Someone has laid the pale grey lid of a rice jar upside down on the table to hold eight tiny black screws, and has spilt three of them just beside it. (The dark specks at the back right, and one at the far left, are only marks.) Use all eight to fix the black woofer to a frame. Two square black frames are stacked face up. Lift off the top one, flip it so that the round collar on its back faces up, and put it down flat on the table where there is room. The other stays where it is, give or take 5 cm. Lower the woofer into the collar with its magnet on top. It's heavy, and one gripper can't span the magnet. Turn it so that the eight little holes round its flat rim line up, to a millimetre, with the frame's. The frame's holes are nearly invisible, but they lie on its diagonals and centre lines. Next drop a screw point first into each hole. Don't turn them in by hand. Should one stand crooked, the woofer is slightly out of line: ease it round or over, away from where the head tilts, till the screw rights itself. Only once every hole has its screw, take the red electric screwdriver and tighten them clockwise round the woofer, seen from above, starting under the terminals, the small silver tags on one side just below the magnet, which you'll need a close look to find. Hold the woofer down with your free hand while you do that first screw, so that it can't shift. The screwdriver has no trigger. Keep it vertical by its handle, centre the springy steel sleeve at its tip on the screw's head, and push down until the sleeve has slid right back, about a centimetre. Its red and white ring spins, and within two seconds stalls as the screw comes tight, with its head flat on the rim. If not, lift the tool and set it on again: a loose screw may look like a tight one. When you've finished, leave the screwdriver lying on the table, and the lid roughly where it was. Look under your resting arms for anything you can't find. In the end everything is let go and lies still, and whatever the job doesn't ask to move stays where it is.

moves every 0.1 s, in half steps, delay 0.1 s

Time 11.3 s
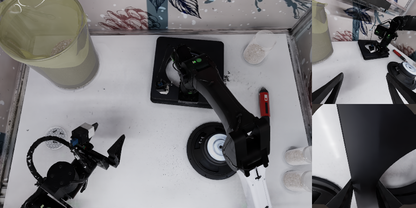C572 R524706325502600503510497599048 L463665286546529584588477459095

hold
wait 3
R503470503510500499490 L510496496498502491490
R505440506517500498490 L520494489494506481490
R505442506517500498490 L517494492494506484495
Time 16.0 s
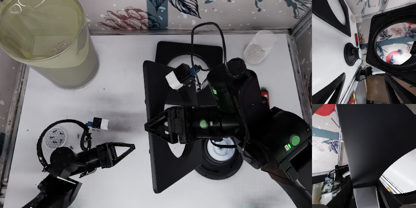C572 R495619277413549505549584523048 L481672273596508526511401489086

R492420488485498563490 L515478489491530487500
R493422487486498565490 L513482488489530488500
R498424483486498565490 L512484486488530490500
R498430489492498556490 L510486491490526493500
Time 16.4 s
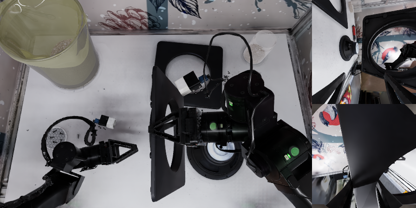C572 R496619275404529502529596504048 L483672272599504513505400498086

R496432493501496548490 L507486493495522494500
R496436496507496540490 L506488497499518496500
R499446496510498534490 L503492500499514496500
R502454496510498532490 L503494503497512497500
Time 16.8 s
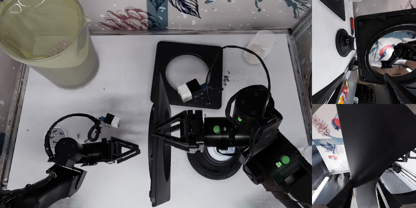C572 R496618273401516500516598495048 L484671272600503506503400502086

R503458494512498530490 L503494503497512497500
R503454497513498526490 L501492501500510497500
R503450497518500522490 L500492503501508499500
R503446497520500519490 L499492501
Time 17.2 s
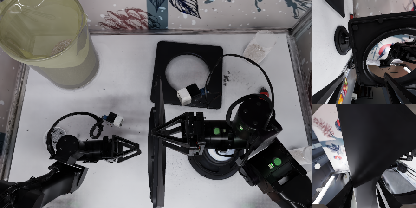C572 R496619273400510500510599489048 L485672272600502501502400505086

R503450497521500516490 L500492503
R501456499519500515490 L500494503
R501460499518500513490 L499496501
R503466500518500511490
